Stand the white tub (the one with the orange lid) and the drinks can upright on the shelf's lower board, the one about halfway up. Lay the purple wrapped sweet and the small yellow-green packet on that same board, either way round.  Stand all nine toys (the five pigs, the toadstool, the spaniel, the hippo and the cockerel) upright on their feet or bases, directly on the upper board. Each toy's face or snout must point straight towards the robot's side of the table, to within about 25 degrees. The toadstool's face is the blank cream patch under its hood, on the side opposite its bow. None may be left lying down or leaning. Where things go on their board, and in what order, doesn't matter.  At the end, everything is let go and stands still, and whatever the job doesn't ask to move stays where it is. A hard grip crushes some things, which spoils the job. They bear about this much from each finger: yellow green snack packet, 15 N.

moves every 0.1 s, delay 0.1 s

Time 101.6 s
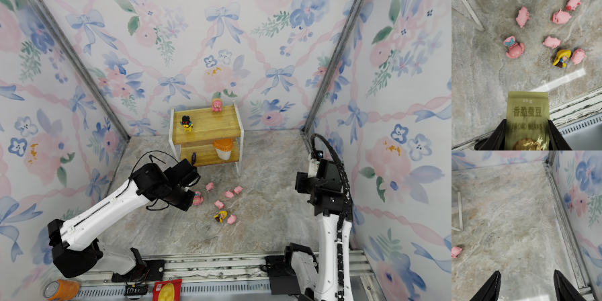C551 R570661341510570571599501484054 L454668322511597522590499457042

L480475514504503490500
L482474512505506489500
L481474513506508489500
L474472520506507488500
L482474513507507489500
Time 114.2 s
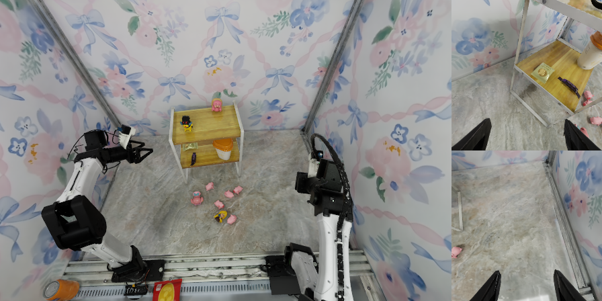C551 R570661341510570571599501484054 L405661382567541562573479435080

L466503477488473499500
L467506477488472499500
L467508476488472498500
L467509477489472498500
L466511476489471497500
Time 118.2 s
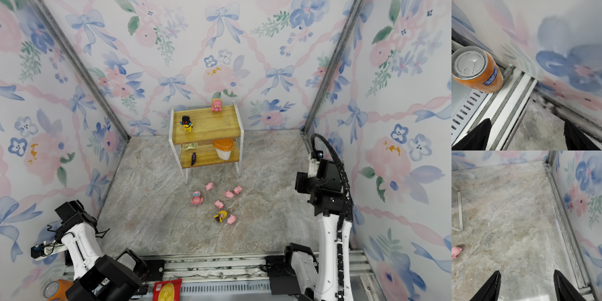C551 R570661341510570571599501484054 L348694280437571468449493586080

L503507467490478503500
L503506470490480503500
L503505472491482503500
L503506473490482502500
L504504476490485501500
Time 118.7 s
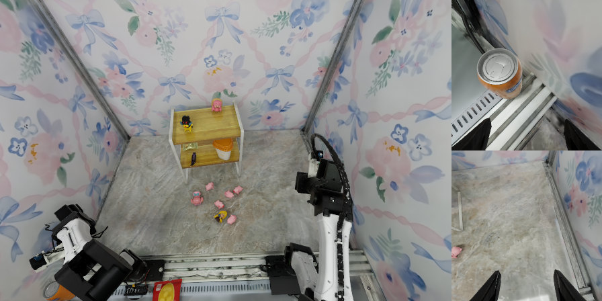C551 R570661341510570571599501484054 L348697273446567450429495570080

L504502479491487501500
L504501479491488501500
L503500480491488501500
L503500480490489501500
L502498483491491501500
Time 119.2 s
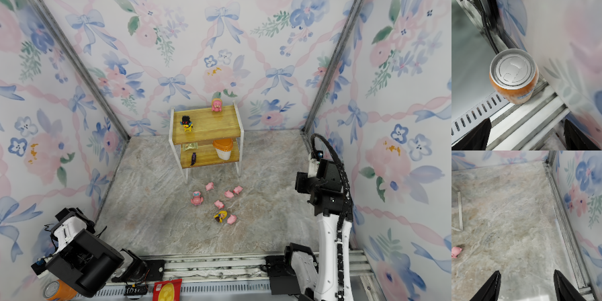C551 R570661341510570571599501484054 L348701269453565440420497559080

L502495485492493501500
L502493488493496501500
L502493489493497500500
L503493489492498499500
L503493489492498499500
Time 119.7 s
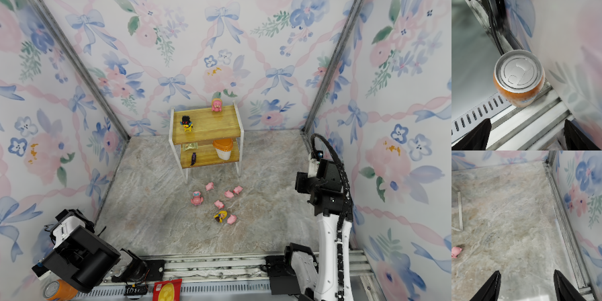C551 R570661341510570571599501484054 L348702267456564437417497555080

L503495490493498499500
L503497493495499499500
L502498496
hold
hold
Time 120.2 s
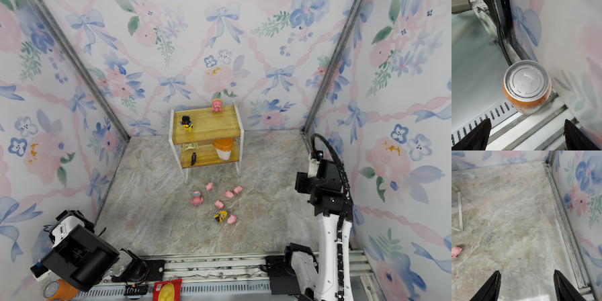C551 R570661341510570571599501484054 L349700265457560432416501554080

hold
hold
L497506496
L495511492
L492515488
L491518488
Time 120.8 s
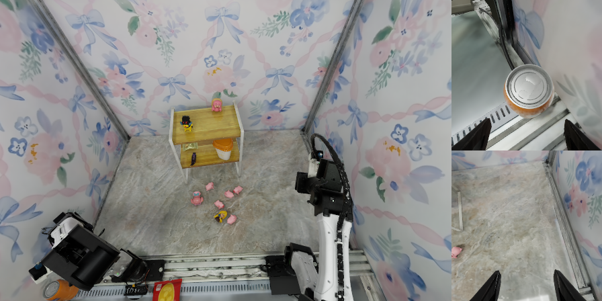C551 R570661341510570571599501484054 L348701262459560431414501552080

L489517489501503501500
L487516492502503502500
L489512496502504502500
L489510499503504502500
L490510499503504501500
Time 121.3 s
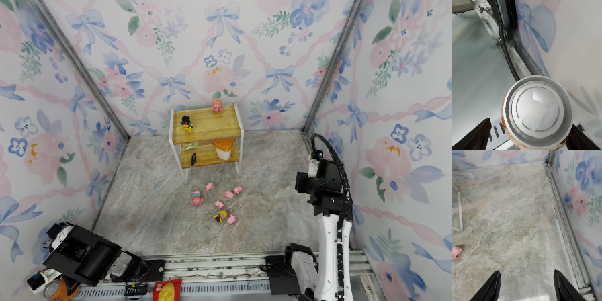C551 R570661341510570571599501484054 L346706256460559430414502551080

L492511498503503500500
L493512499503503500500
L494513500503504500500
L494514500503504499500
L494513499503503499500
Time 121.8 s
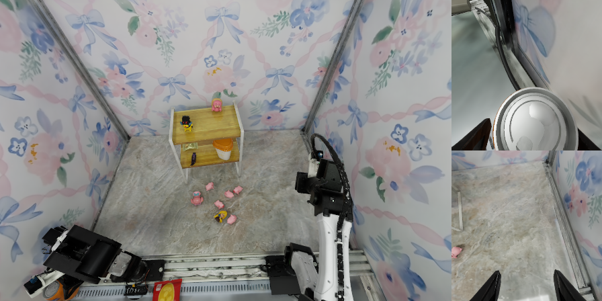C551 R570661341510570571599501484054 L344707254459558430414502551080

L494511502503503500500
L496509504503503500500
L498508505504503500500
L499508505504503500500
L499508504503503500500
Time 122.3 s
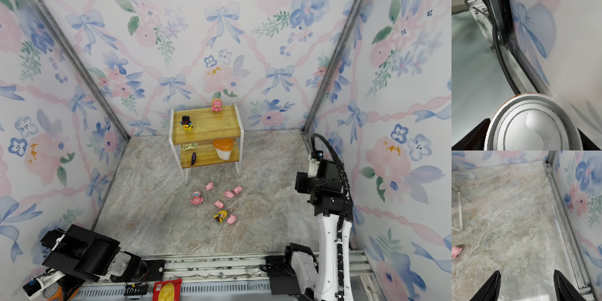C551 R570661341510570571599501484054 L343708253459558430414502551080

L499508504503503500500
L499506504503502500500
L498503503
L499501502
hold
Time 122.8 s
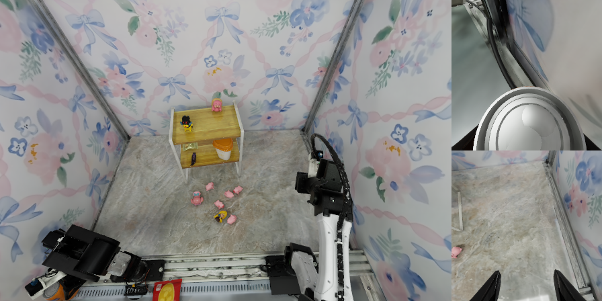C551 R570661341510570571599501484054 L343710254458560432415501553080

hold
hold
L501499499500500500492
L500499499500500500492
L500499499500500500484
L500499500499500500484
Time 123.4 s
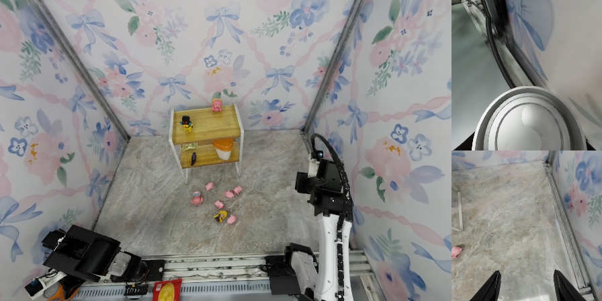C551 R570661341510570571599501484054 L343711254458561433416500554070

L500500500499500500484
L500500500499500500484
L500499500500500500492
L500499500500500500492
L500500500500500500492
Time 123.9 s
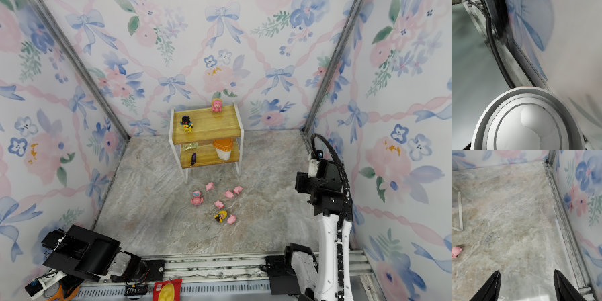C551 R570661341510570571599501484054 L343711254458561433416500554062

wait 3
L498491499499499502490
L496481499498499503490
L494470498497499505490
L490458498497498507490
L488449498497498509490
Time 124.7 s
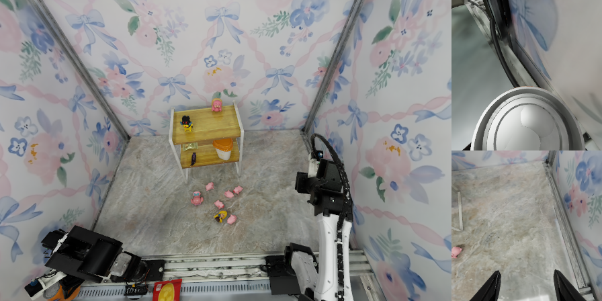C551 R570661341510570571599501484054 L344709254459561432416502554062

L489446498497498508490
L497453504497503506490
L504461511497508504490
L511474520496514503490
L514482525497518503490
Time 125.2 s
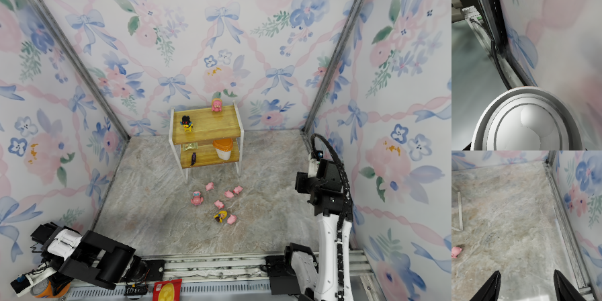C551 R570661341510570571599501484054 L343696257452560436419498558062

L515493527497521503490
L516501526497521502490
L511502529498522503490
L506499534499522504490
L500493539501521505490
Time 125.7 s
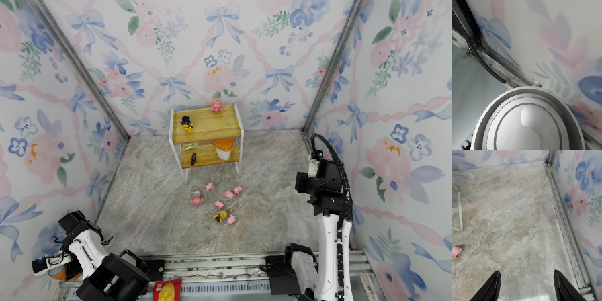C551 R570661341510570571599501484054 L350697269434559454441498581062

L496489543502520506490
L494487533502514506490
L492484536503512507490
L491481540505512507490
L490478547506514507490
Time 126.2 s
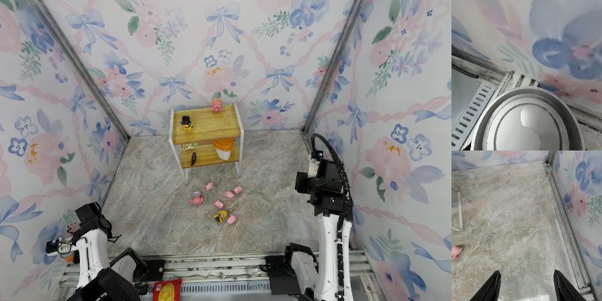C551 R570661341510570571599501484054 L351698283425560472465499594062

L488473553508514508490
L488471555509514508490
L489472558509514508490
L490476543509509508490
L492477544509510507490
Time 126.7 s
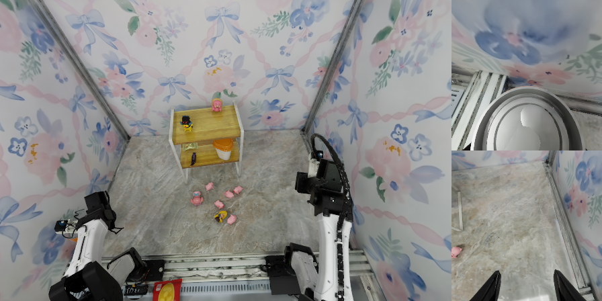C551 R570661341510570571599501484054 L350696299421561489485499599062

L494477547509511506490
L495476556508514506490
L494476548509510506490
L495476548510510506490
L497477550510511506490
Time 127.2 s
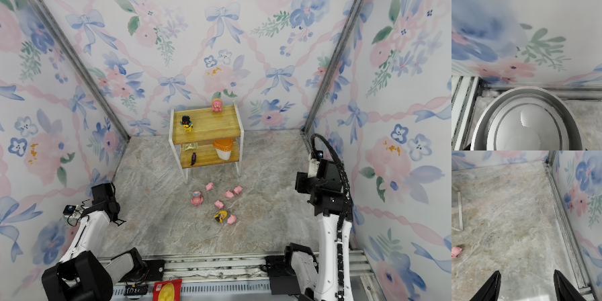C551 R570661341510570571599501484054 L351696312421562502501499600062

L500477557509514506490
L499477549510511506490
L500476550511511506490
L501476553511511505490
L504477560511514505490
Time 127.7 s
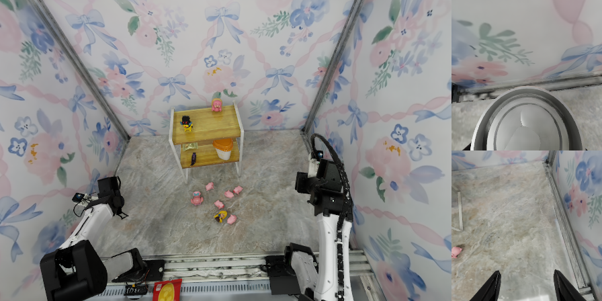C551 R570661341510570571599501484054 L353697325423562514517499599062

L502476552511511505490
L504476551512511505490
L506476553512512505490
L510477561512514505490
L506476552512511504490
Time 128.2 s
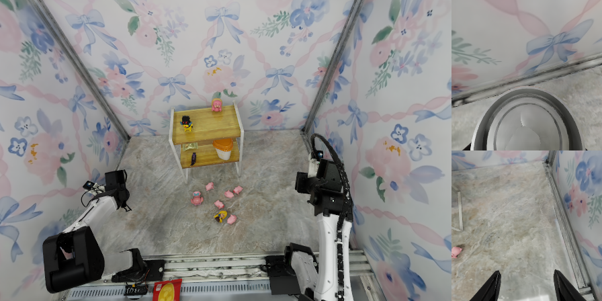C551 R570661341510570571599501484054 L357698338426563526533500594062

L508475553513511505490
L510475554513512505490
L514477560513514505490
L511476552513511504490
L513475553514511504490
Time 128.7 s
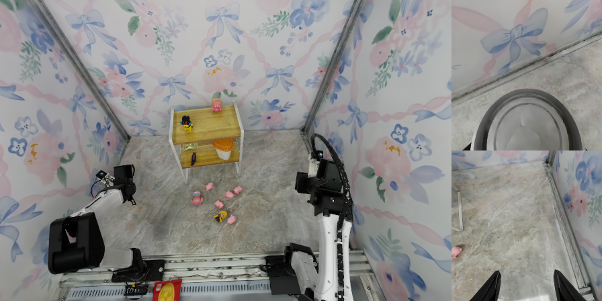C551 R570661341510570571599501484054 L362701352432563537549501587062

L515475554515512504490
L520477560515514504490
L524481562514516504490
L523482560514515503490
L518479553514512503490
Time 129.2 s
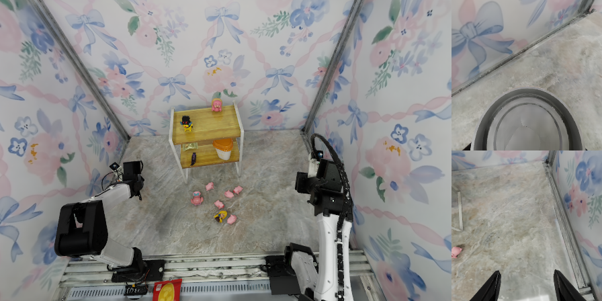C551 R570661341510570571599501484054 L370704364439563548563502577062

L507483544515507502490
L498485536515504502490
L494486532515501502490
L495484527514501502490
L495482522512500501490
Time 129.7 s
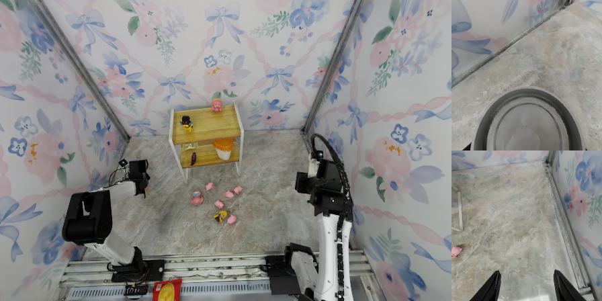C551 R570661341510570571599501484054 L373709371443562554570503571062

L496481519511500501490
L496483517510500501490
L497484516509499501490
L497486514509499501490
L497487513508499501490
L497489512507499501490
L497490511507499501490
L497492510506499500490
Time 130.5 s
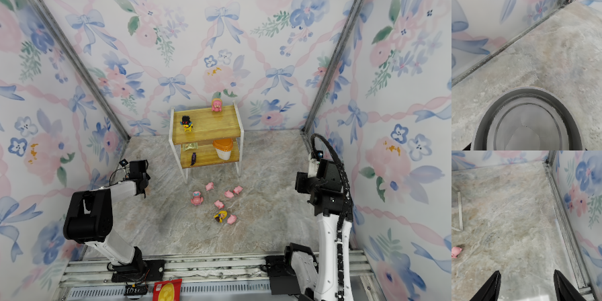C551 R570661341510570571599501484054 L373710372444562554571503571062

L497493509505499500490
L498493508505500500490
L497493509505500500490
L497493509505499500490
L498493509505499500490
L497493509505499500490
L497493509505499500490
L497493509505500500490
L498493508505500500490
L499493508504500500490
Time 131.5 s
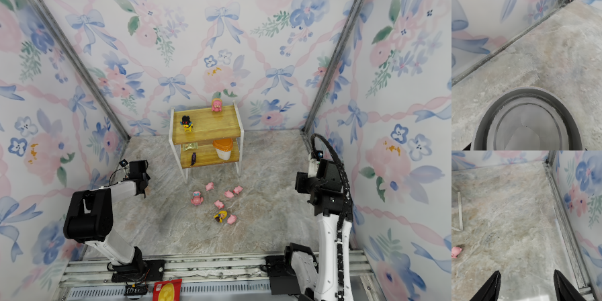C551 R570661341510570571599501484054 L373711372444563554570503571062

L500493507504500501490
L500493506503500501490
L500493505503500501490
L500493505
L500494504
